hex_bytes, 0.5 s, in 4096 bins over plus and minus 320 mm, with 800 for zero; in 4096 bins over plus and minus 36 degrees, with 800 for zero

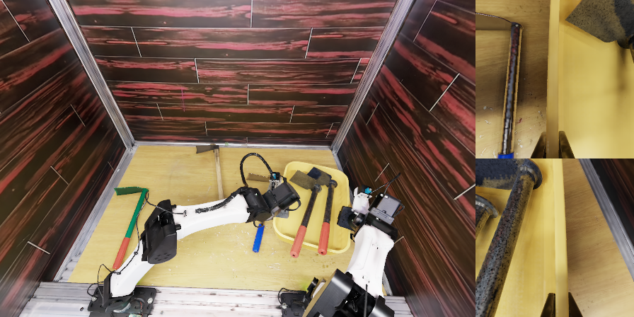R 383 674 355, 12 77 63, 94 11 -32, 7. L 152 678 405, 39 73 56, 92 -27 -29, 7. Camera 826, 0 73 68, 100 0 0

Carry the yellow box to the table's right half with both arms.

6DE8BC9007B47DC8A8FFF70481C92F7CA7EF824FFF
